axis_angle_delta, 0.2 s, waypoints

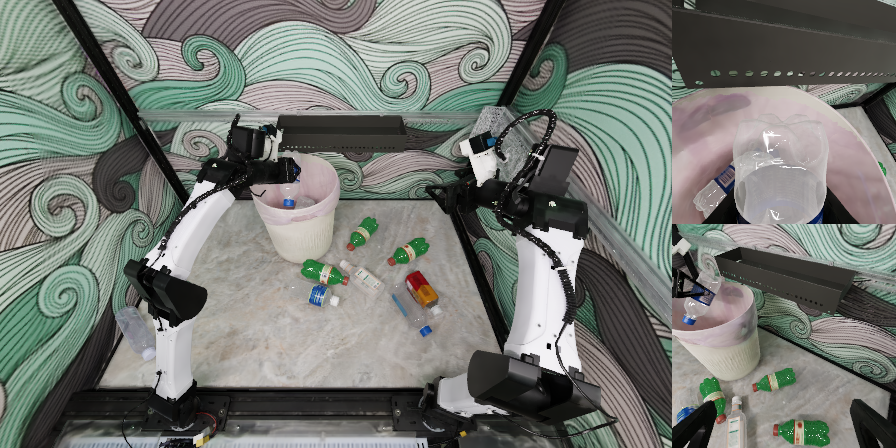R 392 -308 418, 77 53 -35, 57 -82 0, 94. L 544 70 329, 74 -40 -54, -28 -91 30, 53. Camera -59 -63 801, 65 0 -76, 0 -100 0

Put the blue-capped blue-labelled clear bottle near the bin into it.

right position: 0.0 0.0 0.0; rotation: 0.72 0.69 -0.08 0.1
left position: 1.1 -2.6 -4.2; rotation: 0.69 0.15 -0.71 7.1; gripper: 4.9
